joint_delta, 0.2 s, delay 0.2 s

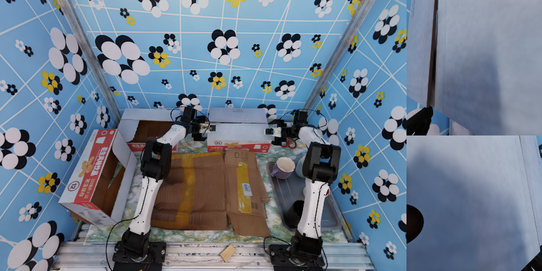R joints -11 139 113 -31 -42 -101, 587 -307 79, 53 57 -63, 77 -1 63, 92. L joints -16 145 122 -20 25 76, 604 53 79, 50 -59 -63, -78 1 -63, 92. Camera -124 62 886, 64 1 -76, 2 -100 1

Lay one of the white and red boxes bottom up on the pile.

R502496531477493507501 L494482523476519501501
